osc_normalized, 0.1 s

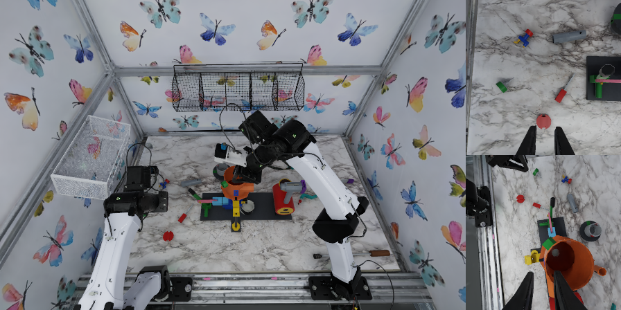R 257 49 322, 8 53 -85, 99 -16 0, 25. L 241 317 192, 48 1 -88, 2 -100 0, 20. Camera -114 60 881, 63 0 -77, -1 -100 0

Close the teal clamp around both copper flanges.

[0.000, 0.003, 0.000, 0.000, 0.000, 0.000, 0.45, 0.000, 0.000, 0.000, 0.000, 0.000, 0.000, 0.56]
